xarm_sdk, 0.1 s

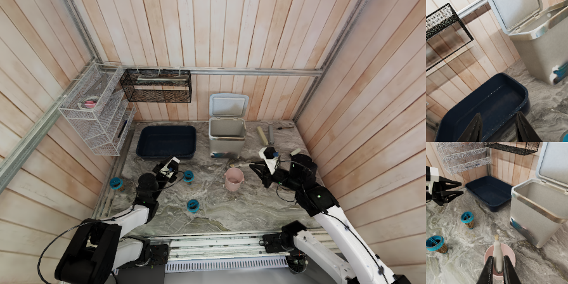R 241 -156 273, 66 66 -35, 70 -71 -3, 10. L 345 172 185, 90 -44 -5, -41 -77 -49, 38. Camera -92 52 865, 61 -8 -79, -9 -100 3
right.set_servo_cartesian([241.2, -155.7, 272.9, -175.4, -69.4, 40.2])
right.set_gripper_position(94)
left.set_servo_cartesian([344.9, 172.4, 185.4, -95.7, -60.8, -111.2])
left.set_gripper_position(357)

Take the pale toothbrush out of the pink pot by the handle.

right.set_servo_cartesian([278.2, -106.3, 355.4, -120.7, -80.4, -12.6])
right.set_gripper_position(0)
left.set_servo_cartesian([325.4, 100.8, 224.7, -88.5, -40.5, -130.9])
left.set_gripper_position(354)
